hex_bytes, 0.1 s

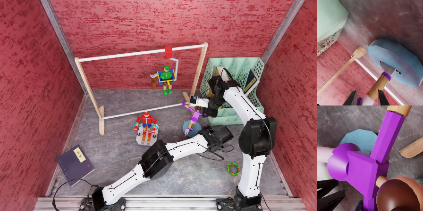R 265 738 544, -22 97 10, 30 -3 95, 14. L 256 801 483, 1 60 80, -61 64 -47, 26. Camera 890, 1 77 63, 100 -2 0

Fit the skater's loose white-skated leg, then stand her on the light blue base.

800800800800800800FFF800800800800800800B84
